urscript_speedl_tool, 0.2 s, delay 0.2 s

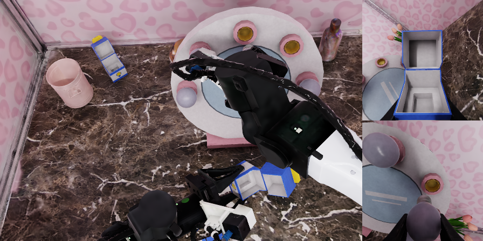R 52 562 417, 1 42 91, 44 -82 37, 42. L 21 678 234, 84 14 52, 24 77 -59, 46. Camera 856, -12 87 47, 99 13 0

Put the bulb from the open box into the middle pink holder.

speedl(in_tool([0.000, -0.004, -0.002, 0.01, -0.02, 0.00]), a=5) # right
rq_move(156) # right
speedl(in_tool([0.000, 0.000, 0.000, 0.00, 0.00, 0.00]), a=5) # left
rq_move(132) # left
